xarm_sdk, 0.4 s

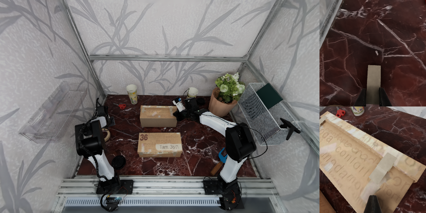R 425 -53 140, 49 56 -67, 62 -76 -19, 0. L 416 439 36, 50 19 -85, 34 -94 0, 17. Camera -139 61 879, 65 -1 -76, 0 -100 1
right.set_servo_cartesian([424.8, -53.1, 140.2, -164.3, -46.1, 27.8])
right.set_gripper_position(0)
left.set_servo_cartesian([416.4, 438.7, 35.7, -179.7, -32.0, 19.9])
left.set_gripper_position(150)

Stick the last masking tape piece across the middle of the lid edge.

right.set_servo_cartesian([424.9, -53.8, 135.4, -164.3, -44.9, 27.6])
left.set_servo_cartesian([432.0, 357.9, 118.9, -180.2, -35.9, 14.6])
left.set_gripper_position(106)
